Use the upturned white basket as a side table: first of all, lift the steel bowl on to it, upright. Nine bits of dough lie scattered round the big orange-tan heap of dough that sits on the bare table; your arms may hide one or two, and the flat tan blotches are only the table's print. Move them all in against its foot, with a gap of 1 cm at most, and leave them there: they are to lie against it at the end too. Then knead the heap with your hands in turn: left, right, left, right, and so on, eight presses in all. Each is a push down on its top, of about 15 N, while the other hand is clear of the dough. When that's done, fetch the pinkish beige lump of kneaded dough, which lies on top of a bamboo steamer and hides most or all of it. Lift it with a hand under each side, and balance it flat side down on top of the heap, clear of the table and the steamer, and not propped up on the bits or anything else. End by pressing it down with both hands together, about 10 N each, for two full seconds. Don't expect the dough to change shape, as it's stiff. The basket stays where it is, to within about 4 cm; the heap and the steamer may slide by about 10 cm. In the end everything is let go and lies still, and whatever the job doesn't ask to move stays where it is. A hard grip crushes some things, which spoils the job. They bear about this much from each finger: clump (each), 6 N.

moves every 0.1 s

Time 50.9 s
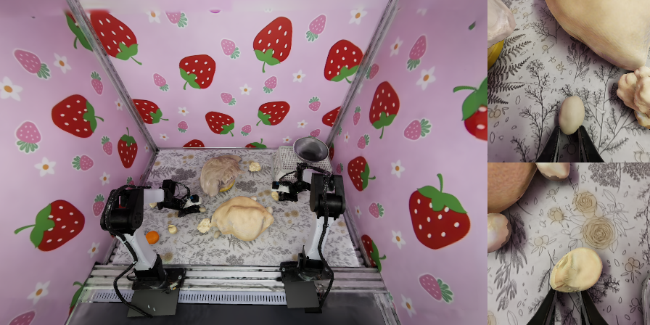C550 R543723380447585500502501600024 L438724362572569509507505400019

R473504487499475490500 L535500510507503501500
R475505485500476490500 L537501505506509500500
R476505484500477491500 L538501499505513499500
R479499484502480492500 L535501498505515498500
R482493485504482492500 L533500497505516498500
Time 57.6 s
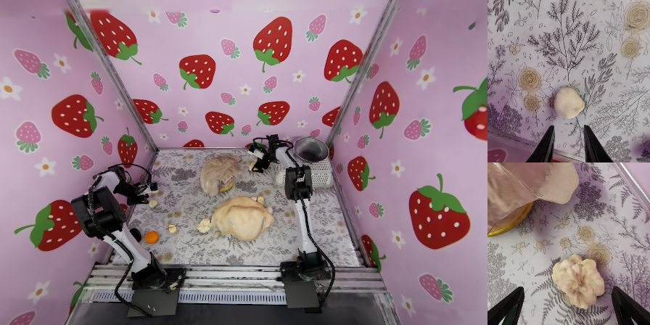C550 R513712430440577522538503592091 L371709369523597513529506404030

R495497512505501502500 L479508494492497505500
R495499509504500502500 L480508494492498505500
R496500506 L482508494492498505500
R497499504 L483507493492498505500
R499498503 L485507493493498505500
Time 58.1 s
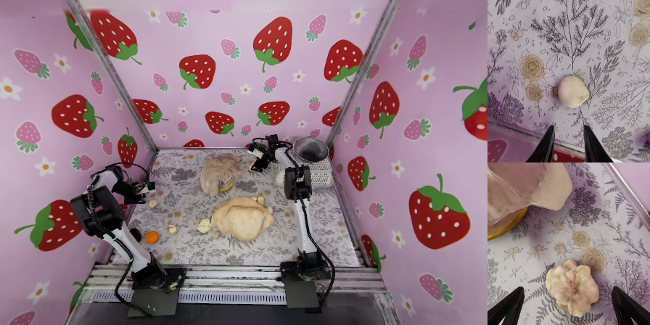C550 R512713433439576525539501592091 L367709369519597512531505405030

R499497502 L487508493493498504500
R499496501 L489508493494499503500
R499496501 L490508493494499503500
R499495501 L491508493494499503500
R499495501 L491508494494499503500
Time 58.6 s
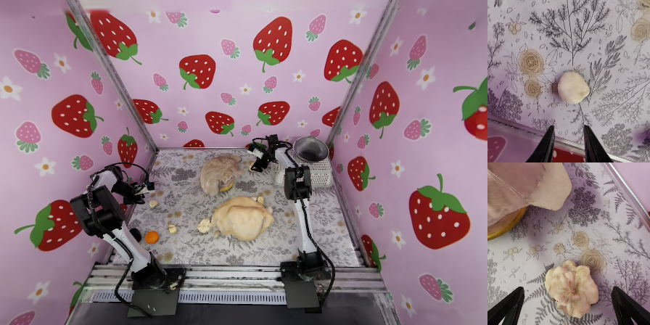C550 R512713433439575525539500592091 L366710369518598510531504405030

R499496501 L492506495495499502500
R500498500 L495504496497500501500
L498501497
hold
hold
